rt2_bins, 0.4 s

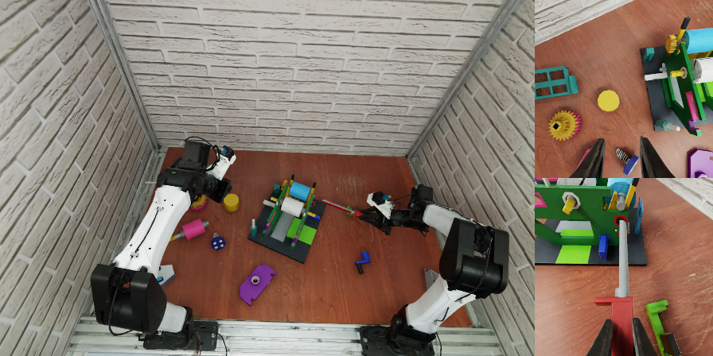R 364 -259 102, 35 77 -54, 92 -39 4, 19. L 369 211 238, 53 -32 -79, -51 -86 1, 32. Camera -111 93 905, 61 -2 -79, 2 -100 4

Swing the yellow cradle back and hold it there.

0 130 135 125 128 128 128 236 148 98 120 128 127 132 169
